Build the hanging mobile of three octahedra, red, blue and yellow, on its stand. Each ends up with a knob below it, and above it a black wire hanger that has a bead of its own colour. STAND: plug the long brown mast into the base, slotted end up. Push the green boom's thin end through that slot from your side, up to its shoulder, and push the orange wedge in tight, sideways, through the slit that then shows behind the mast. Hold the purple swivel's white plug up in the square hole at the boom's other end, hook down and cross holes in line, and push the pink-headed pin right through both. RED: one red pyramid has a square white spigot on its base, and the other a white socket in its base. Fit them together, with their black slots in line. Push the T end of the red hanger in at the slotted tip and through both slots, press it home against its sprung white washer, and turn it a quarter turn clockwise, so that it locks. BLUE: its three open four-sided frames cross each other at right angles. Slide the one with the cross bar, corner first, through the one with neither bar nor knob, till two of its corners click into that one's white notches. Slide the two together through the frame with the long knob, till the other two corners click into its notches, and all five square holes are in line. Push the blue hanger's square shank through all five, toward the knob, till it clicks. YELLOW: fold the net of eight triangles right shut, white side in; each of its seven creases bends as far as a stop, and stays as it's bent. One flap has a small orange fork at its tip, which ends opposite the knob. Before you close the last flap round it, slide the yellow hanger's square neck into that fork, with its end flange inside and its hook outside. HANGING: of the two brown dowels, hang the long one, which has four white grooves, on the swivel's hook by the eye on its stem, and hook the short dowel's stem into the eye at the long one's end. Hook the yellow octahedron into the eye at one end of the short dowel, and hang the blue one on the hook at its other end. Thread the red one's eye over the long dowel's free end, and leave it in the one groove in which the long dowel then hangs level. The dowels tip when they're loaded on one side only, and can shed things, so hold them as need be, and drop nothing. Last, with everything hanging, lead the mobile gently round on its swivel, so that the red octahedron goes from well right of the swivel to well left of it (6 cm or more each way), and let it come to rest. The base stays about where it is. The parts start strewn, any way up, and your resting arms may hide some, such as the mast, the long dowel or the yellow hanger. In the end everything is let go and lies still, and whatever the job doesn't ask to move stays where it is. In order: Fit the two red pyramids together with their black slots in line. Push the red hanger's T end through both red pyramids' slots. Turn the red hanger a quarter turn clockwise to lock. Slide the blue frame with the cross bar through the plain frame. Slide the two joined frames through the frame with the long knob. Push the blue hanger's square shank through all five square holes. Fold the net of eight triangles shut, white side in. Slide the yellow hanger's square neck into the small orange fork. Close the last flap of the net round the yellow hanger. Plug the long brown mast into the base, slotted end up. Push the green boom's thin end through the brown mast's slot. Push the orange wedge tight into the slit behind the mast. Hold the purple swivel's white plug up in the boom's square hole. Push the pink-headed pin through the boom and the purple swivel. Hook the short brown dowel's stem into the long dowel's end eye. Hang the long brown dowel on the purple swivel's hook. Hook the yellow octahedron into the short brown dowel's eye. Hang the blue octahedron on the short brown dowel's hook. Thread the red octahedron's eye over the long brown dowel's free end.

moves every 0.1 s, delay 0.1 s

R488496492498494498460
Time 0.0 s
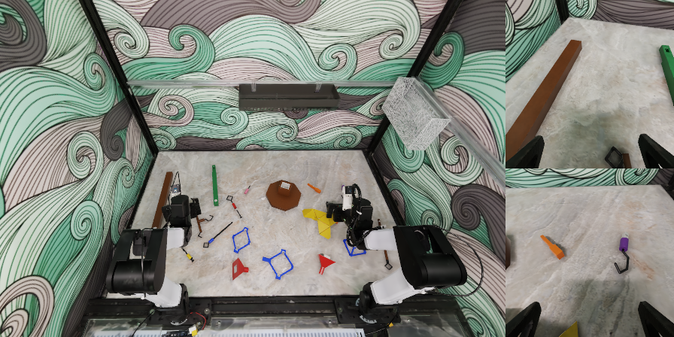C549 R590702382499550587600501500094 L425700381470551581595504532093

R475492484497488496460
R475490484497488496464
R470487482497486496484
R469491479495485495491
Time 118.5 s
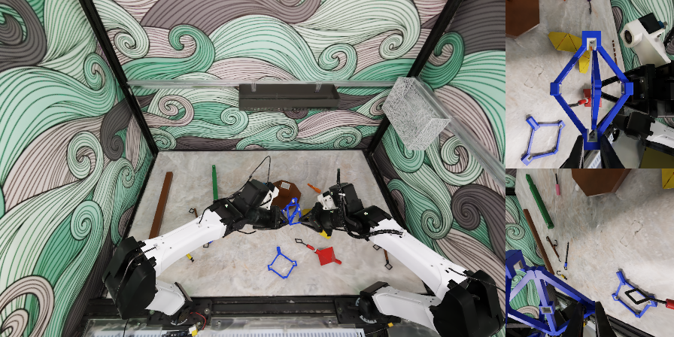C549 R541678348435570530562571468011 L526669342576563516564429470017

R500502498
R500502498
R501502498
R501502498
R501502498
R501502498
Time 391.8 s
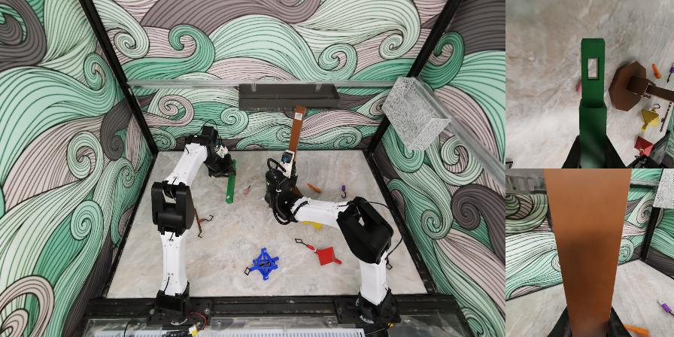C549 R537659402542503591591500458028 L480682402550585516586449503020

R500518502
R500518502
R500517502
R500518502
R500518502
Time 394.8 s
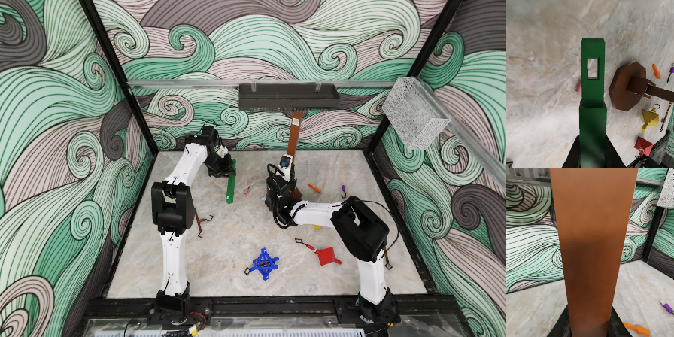C549 R536664402540501592592497460028 L480682402550585516586449503020

R504506503502501503500
R504508503502501503500
R504508503502501503500
R504507503502501503500
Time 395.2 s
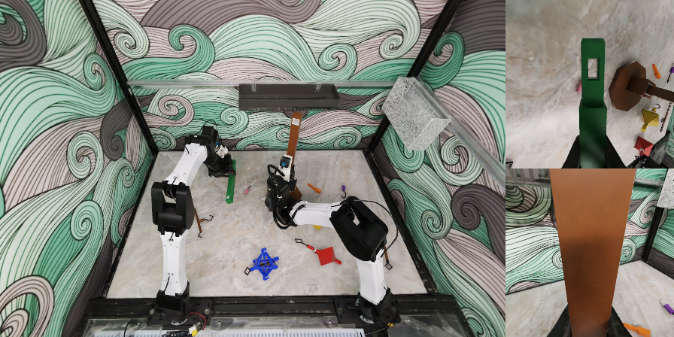C549 R536664402540501591591497460028 L480682402550585516586449503020

R504507503
R504506503
R503506503
R503501502
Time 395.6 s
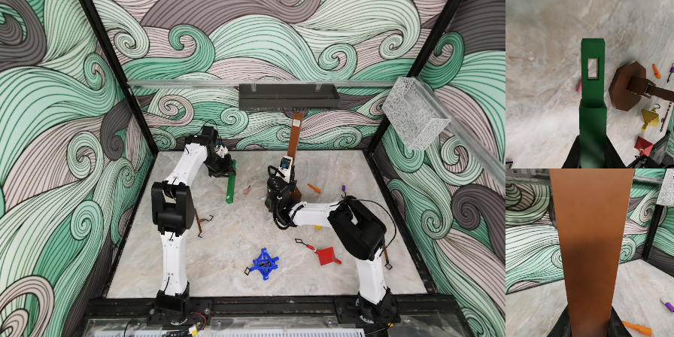C549 R537667402541501591591498459028 L480682402550585516586449503020

R502493501
R502486500503501502500
R502486500503501502500
R502486500503501502500
R502486500503501502500
R502486500503501502500
R502487500503501501500
R501491500502500501500
R501495500
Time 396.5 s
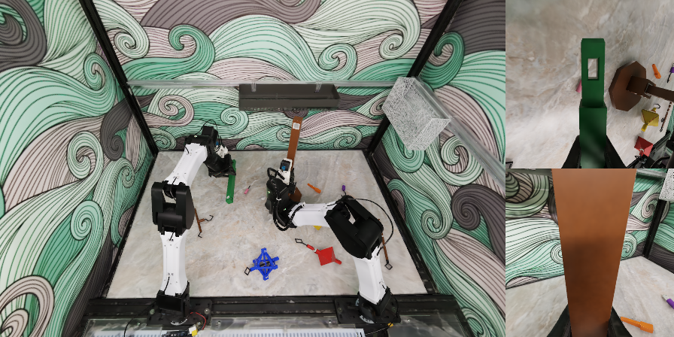C549 R537669403540502591591497460028 L480682402550585516586449503020

R500499500501500501500
R500502500
R500505500500500500500
R500505500
R500507500
R500509500
R500509500
R500509500
R500509500
R500509500
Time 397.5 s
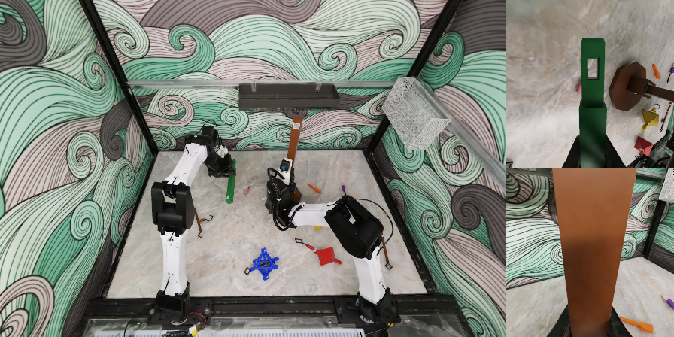C549 R537669402540501591591497460028 L480682402550585516586449503020

R500509500
R500509500
R500509500
R499507500
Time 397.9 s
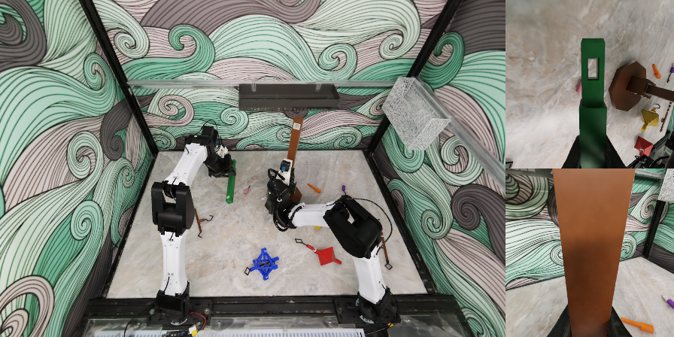C549 R537670402541501591591498459028 L480682402550585516586449503020

R499505500
R499504500
R499503500
R499503500
R499503500
R499503500
R499503500
R499503500
R499503500
R499503500
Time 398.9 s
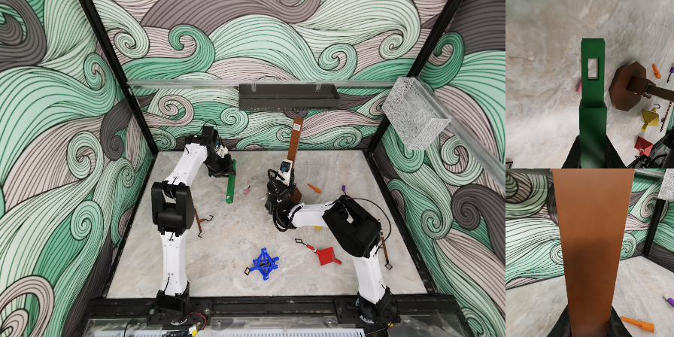C549 R537671402541501591591498459028 L480682402550585516586449503020

R499503500
R500501500499500500530
R500499500500500500530
R498495500502499502517
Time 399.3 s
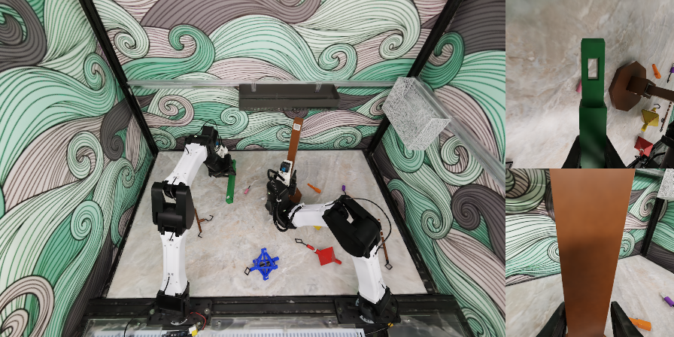C549 R538672402542503591590494458049 L480682402550585516586449503020

R493489500505498505500
R487488493506497506500 L506493500501500496490
R483486485506496506500 L513486499501499492490
R479486478507496507500 L522475499502498486490
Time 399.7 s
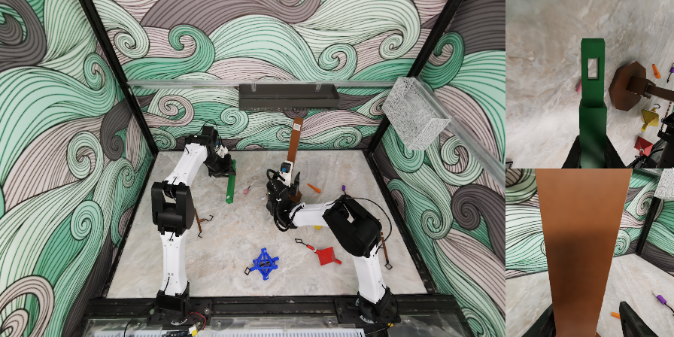C549 R540674402545504589589490456057 L480682402551585516585448503020

R476483473507496508500 L529466498503498482490
R475478472508496509500 L535457497504498479490
R478474472509497510500 L538450498505499478490
R483471479510497511500 L538447498506499477490
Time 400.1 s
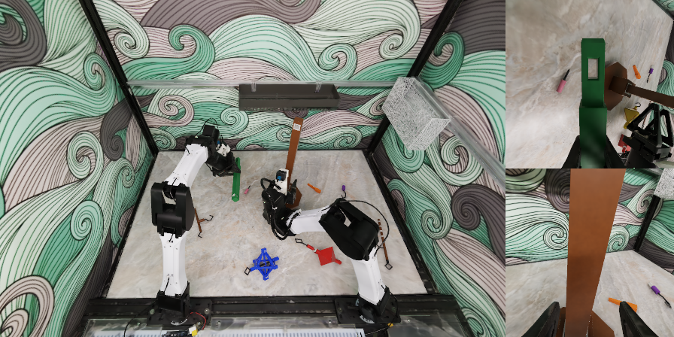C549 R536678395544505590589486457057 L486677402561577517578437506020

R486469484510497512500 L537448498505498476490
R489470491510497512500 L536450498505498476490
R490470494510497512500 L537448499505498476490
R491470496508495512500 L537447500506499476490
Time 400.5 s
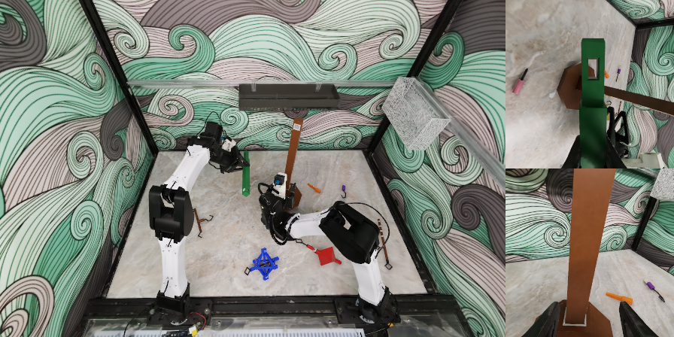C549 R535678391544504590589485457057 L496666402574564521564424507020

R493470496507493512500 L537445499507499476490
R498470495503487513500 L534444494506501476490
R501471494500481513500 L531442489506503477490
R503474494497477514500 L526441481506507478490
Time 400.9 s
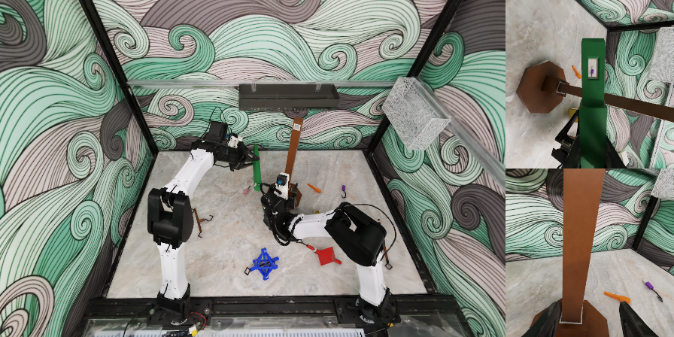C549 R537676389541507591591485460057 L506657401584549523548413507020

R503476497495475514500 L523442473505511480490
R494480499497479513500 L516452476504510485490
R491482498496478512500 L515454472504511486490
R491483497495476512500 L515455468503513486490
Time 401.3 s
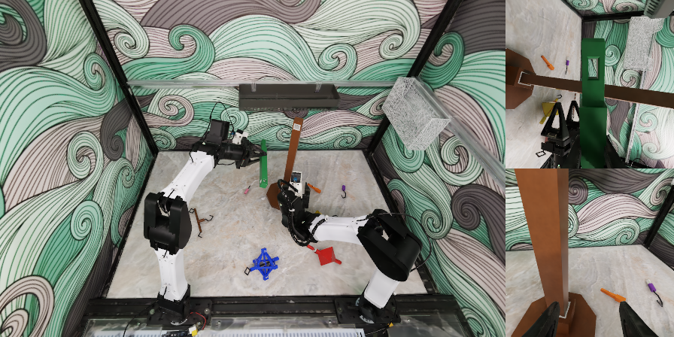C549 R544674387527518595596487476057 L511646396592535518535406505020

R492482497497479511500 L513461471503511487490
R494476497498479512500 L513457467503512487490
R491477497497476512500 L513456465503513486490
R490479497498479510500 L511461470503511488490
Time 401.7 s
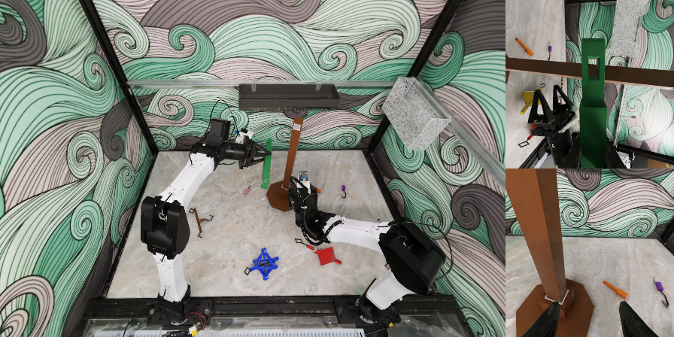C549 R548676386512530595599489491057 L515638389596526510526403504020

R495483502499477509500 L512459467503513487490
R498491505499474507500 L513457465503513486490
R498492505501477506500 L510463470503511488490
R497491508503476506500 L510462469504511488490
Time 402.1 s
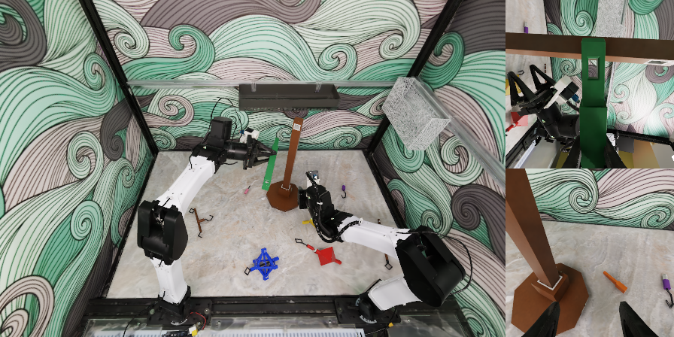C549 R556680386500542591600492504057 L518630381599516500516401504020

R493489512505474505500 L509461470504511488490
R497489514506474505500 L508462470504511489490
R501490518507474505500 L508465474504510490490
R498492519508471504500 L508467480504509490490
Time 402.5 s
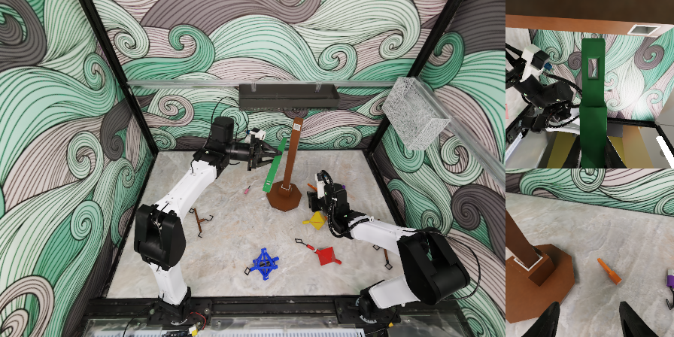C549 R564689387488551585598494518057 L522624374599507491508400505020

R496492519509471503500 L507472484504507492490
R498491519509471502500 L506478492504506494490
R498489521510470502500 L506483499504504495490
R498485524511471502500 L506486504504502496490
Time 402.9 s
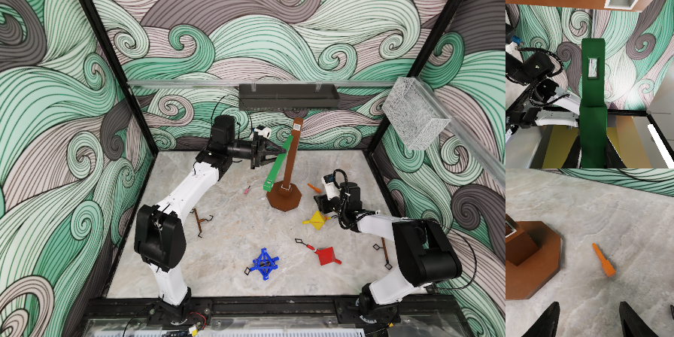C549 R573699389474559576594498534057 L524618371599501485502400505020

R499484525512472502500 L507489507504501497490
R496483522512473501500 L506493507504501498490
R495484520511475501500 L505494505504501498490
R494483518511478501500 L505495504504501498490
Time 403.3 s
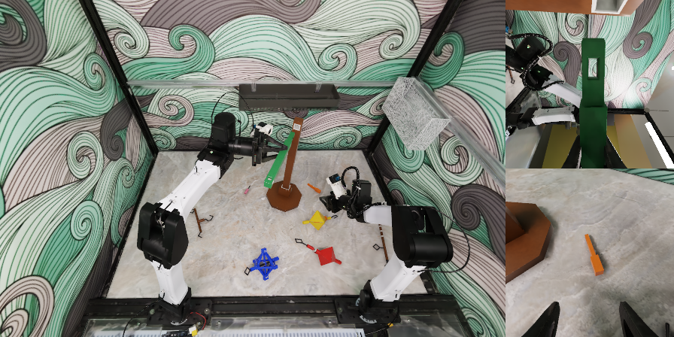C549 R580705392462562569587501548057 L525616372599500484501400504020

R493481517511480501500 L504496504503501498490
R489478515512484501500 L504495503503500498490
R489478515512486501500 L504495502504500498490
R490478515512487502500 L503494502504500498490
